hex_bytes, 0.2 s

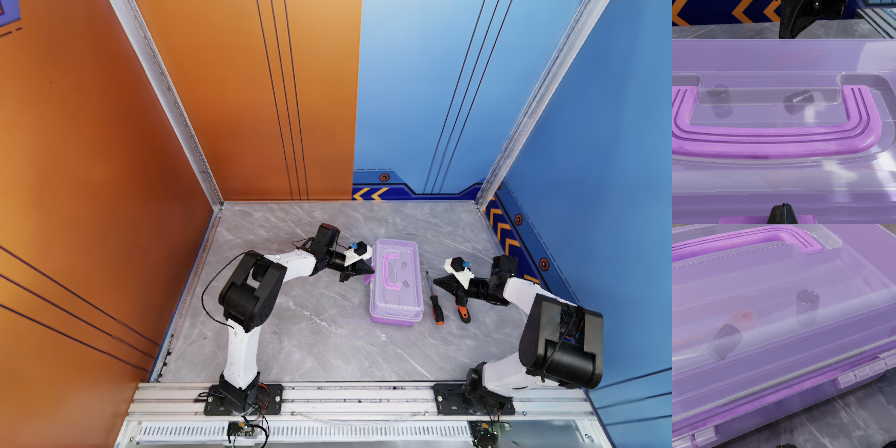R 315 772 424, -79 44 43, 48 1 88, 0. L 105 760 457, 94 33 -13, -14 0 -99, 0. Camera 880, 0 76 65, 100 0 0

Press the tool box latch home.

800800800800800800FE87D680B8107FF7F2801FF0
